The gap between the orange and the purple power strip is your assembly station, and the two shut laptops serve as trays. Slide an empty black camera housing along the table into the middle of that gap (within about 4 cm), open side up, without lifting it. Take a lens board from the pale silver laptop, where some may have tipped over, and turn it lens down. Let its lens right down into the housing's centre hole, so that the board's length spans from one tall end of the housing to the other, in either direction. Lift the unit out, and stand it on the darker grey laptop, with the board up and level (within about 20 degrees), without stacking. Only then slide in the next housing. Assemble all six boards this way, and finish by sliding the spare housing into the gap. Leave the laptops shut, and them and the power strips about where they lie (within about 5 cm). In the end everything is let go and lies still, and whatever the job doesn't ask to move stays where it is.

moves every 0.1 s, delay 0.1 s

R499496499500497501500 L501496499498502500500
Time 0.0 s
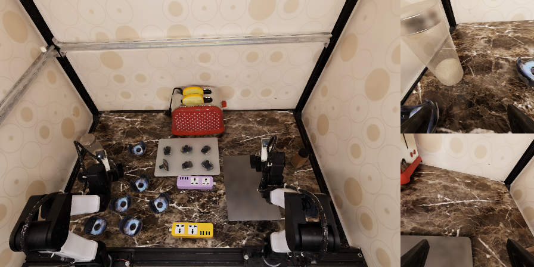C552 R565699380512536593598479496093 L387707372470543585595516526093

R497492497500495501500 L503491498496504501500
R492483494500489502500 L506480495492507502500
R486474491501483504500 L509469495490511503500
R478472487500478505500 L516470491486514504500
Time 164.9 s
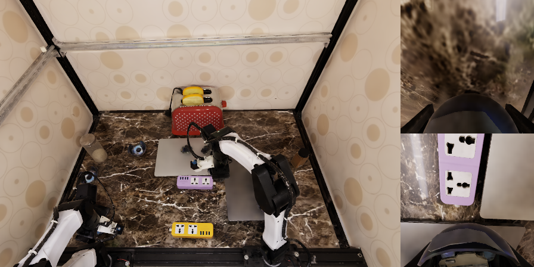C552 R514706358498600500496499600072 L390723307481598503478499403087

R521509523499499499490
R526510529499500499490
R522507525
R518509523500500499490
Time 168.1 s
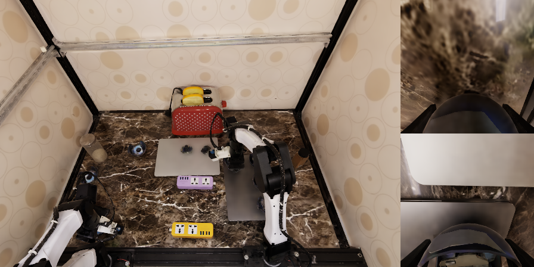C552 R531719375499600500499500600086 L390723307481598503478499403077

R499460499502502504500 L500500501500500500491
R498455497504504510500 L503499501500500500491
R498452493506507515500 L505499502500500500491
R497455490508509519500 L511499505500500500495
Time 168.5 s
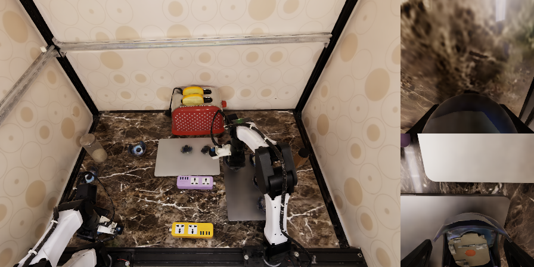C552 R531713375495600500500500600086 L390723307481598503478499403071

R496464486508510522500 L516499507500500500495
R493471487508510524500 L526499511500499500495
R491472492509511525500 L531498514501497500506
R489471496510511525500 L537498516501495500500
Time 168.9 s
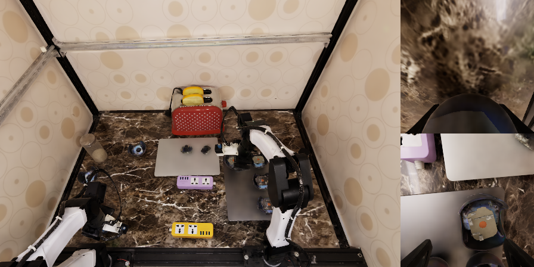C552 R532705369477597506510496599086 L395723309480598503473498404071

R488469498511510525500 L539498516502493500500
R489472500510508521500 L535499514503492498500
R489472501510508520500 L537499515504492497500
R490472500510508521500 L538499516503492497500
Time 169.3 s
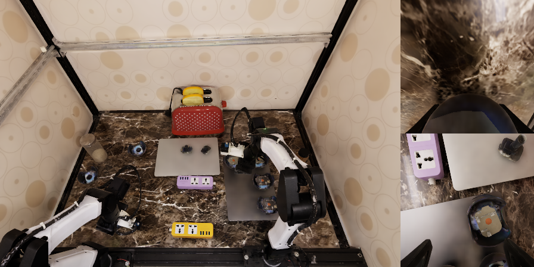C552 R531701365460590514521494598086 L406723313478597502472495404071

R491474499509507518500 L535499514502494497500
R492472499509508519500 L537500514502494497500
R491470500510508520500 L540500513502495497500
R493473500509508519500 L536500511501496498500
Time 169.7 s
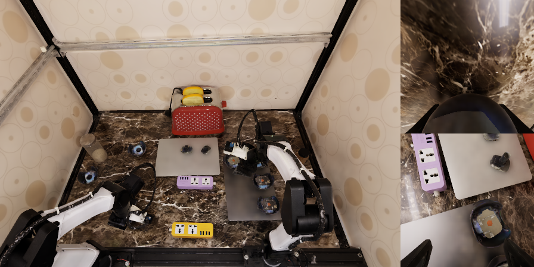C552 R530698363449584521528493596086 L415722317478597502475497403071

R493471500509508519500 L538500511501496497500
R492469500510508520500 L539500511501495497500
R493472500509507518500 L535500509501496498500
R493470499510507519500 L538501508500497498500
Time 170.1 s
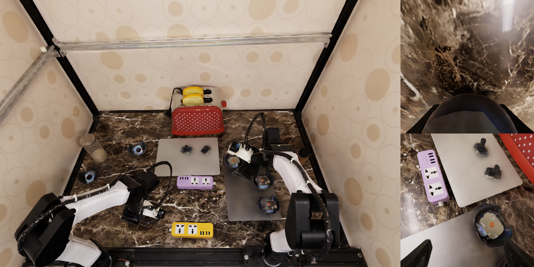C552 R530694360438572531539495592086 L428722322478597504475498403071

R494469500511507521500 L539501507499496498500
R495471499510507518500 L534501506499497499500
R495468500511507519500 L537501504499497499500
R494466500511507520500 L537500502498497499500
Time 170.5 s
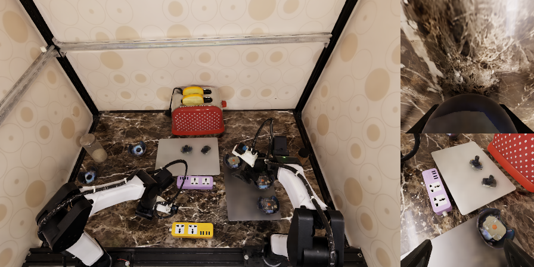C552 R529691358431562538546497589086 L439722326479598505476500403071

R495469500510506518500 L533501501498498499500
R495469500510506518500 L535501501498498499500
R496468501511506518500 L536501499498497500500
R497471501510505515500 L533502498497498500500
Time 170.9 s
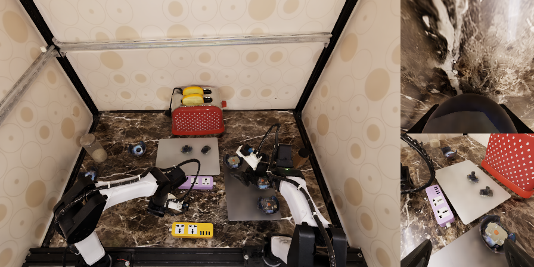C552 R528686355426547548554501584086 L451722329480598506476501403071

R498471502509504512500 L536502497498498500500
R498472504509503510500 L536502495497498501500
R499477503508502508500 L532502495497498501500
R499480503507501506500 L534502493497498501500
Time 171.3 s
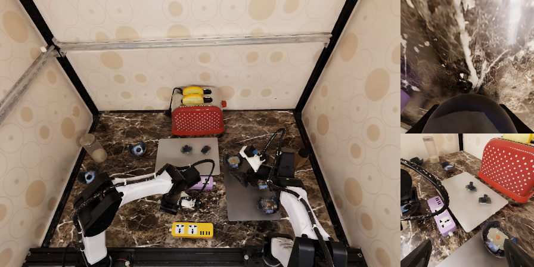C552 R528683355424537553558504581086 L464722331480598506476501403071

R499481503507500504500 L530502491497498501500
R499483503506500503500 L530502492497498501500
R500484502506500502500 L520503491497498501500
R500485502506500501500 L515503492497498502500
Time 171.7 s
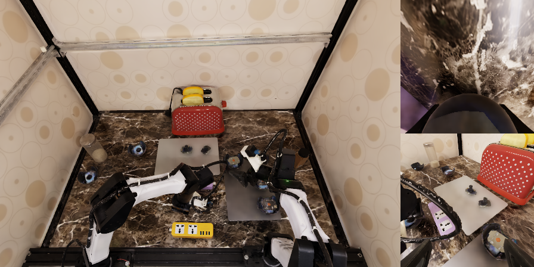C552 R528682355423534554559505581086 L474722331481598506476501403071

R500487502505500501500 L513503492497498502500
R500492502503500501500 L515503493498499501500
R500496502 L514503492
R500497501 L512503492
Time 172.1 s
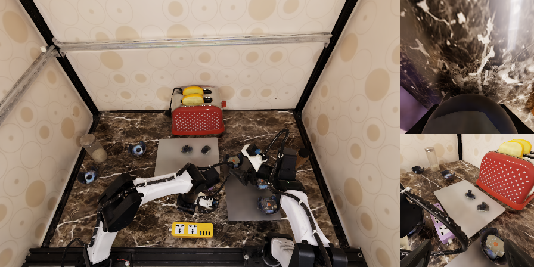C552 R527679355423531555559502581086 L479722331481598506477501403071

L511503493497499501500
L510504493497499501500
L510504492497499501500
L509504492
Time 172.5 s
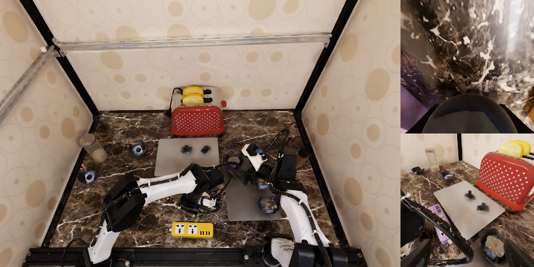C552 R527679355423530555559502581086 L482722331481598506478501403071

L507504492
L504504493
L502503493
L502504493
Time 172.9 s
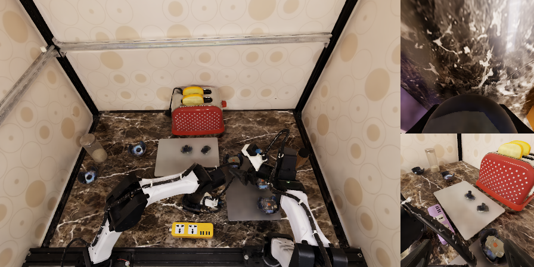C552 R527678355423530556559502581087 L483722330481598505478501403071

L502504494
L503504494
L502503495
L502502496
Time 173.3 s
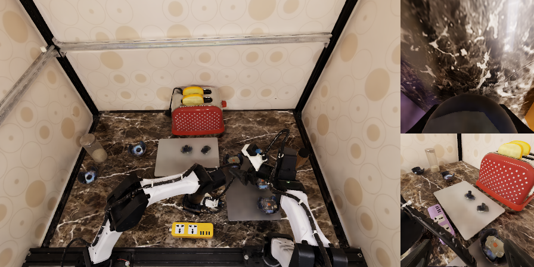C552 R527678355423530556559502581087 L484723330480598504478500402071

L501501497
L500501498
hold
hold
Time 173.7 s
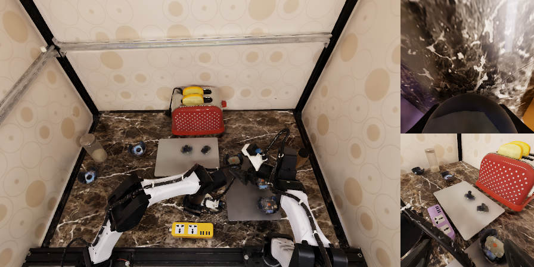C552 R527678355423530556559502581087 L484723329480598503478499402071

hold
L500500499500500501522
L500500499500500501522
L500492500500500500514
L500484502
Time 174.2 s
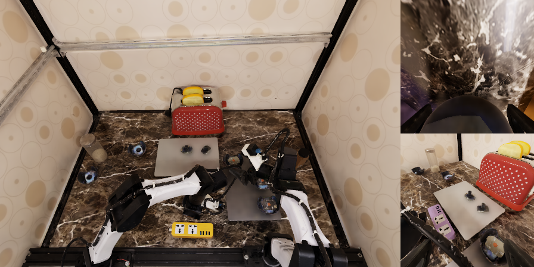C552 R527678355423530555559502581087 L484723328479598503478498402092

L498467506502497498500
L496453508503495496500
L491442513504490492500
L487434518506485488500
